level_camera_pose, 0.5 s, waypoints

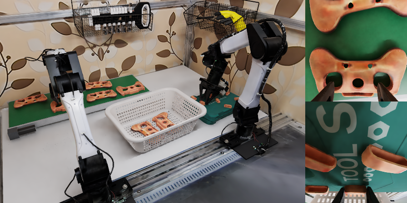R 233 561 925, -33 92 -20, 51 0 -86, 30. L -399 555 922, -10 96 27, 93 0 36, 58. Camera 634, 0 52 85, 100 1 0
R558640481467592480551500414030 L400639481490596527593500536058

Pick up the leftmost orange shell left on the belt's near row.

R558640481467592479552500415000 L400642481490596526593500536059
